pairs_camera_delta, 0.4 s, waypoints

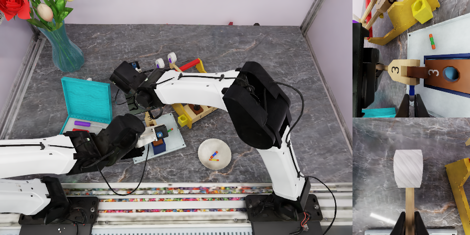R -108 -50 786, -18 2 98, 94 -29 18, 9. L -111 41 719, 25 -22 94, 26 95 16, 6. Camera 709, 1 -51 -86

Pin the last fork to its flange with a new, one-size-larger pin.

R: position x=+0 y=+0 z=+1 rotation rx=+0.0 ry=+0.0 rz=+0.2 grip=-9 | L: position x=+5 y=-2 z=+1 rotation rx=+2.6 ry=-0.8 rz=+0.4 grip=-6
